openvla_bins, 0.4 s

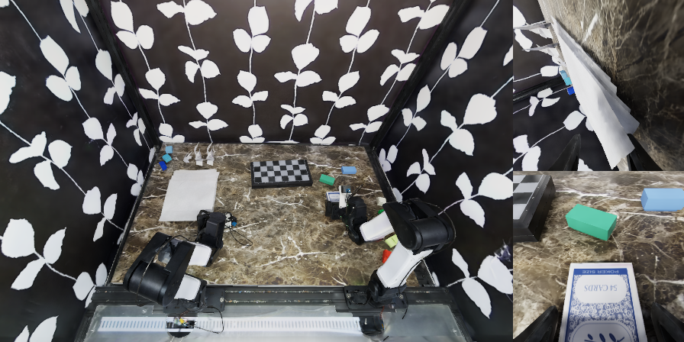R 353 138 1005, -4 -34 94, 100 -3 4, 87. L -216 184 919, -41 -34 85, -4 93 35, 42. Camera 885, 2 -62 -79

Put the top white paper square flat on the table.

127 102 95 127 127 124 240 128 128 128 129 128 127 43
